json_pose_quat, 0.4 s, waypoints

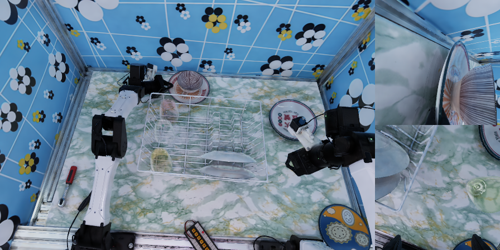R 253 -292 218, 22 11 -97, 42 -91 -1, 69. L 656 142 28, 49 -74 -46, 2 -52 85, 5. Camera 10 39 865, 47 1 -88, 5 -100 1
{"right": {"position": [0.253, -0.292, 0.218], "rotation": [0.031, -0.969, -0.213, -0.118], "gripper": 0.069}, "left": {"position": [0.656, 0.142, 0.028], "rotation": [0.472, 0.844, 0.132, 0.217], "gripper": 0.005}}

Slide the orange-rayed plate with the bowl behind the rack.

{"right": {"gripper": 0.070}, "left": {"position": [0.649, 0.117, 0.023], "rotation": [0.487, 0.845, 0.103, 0.193], "gripper": 0.000}}
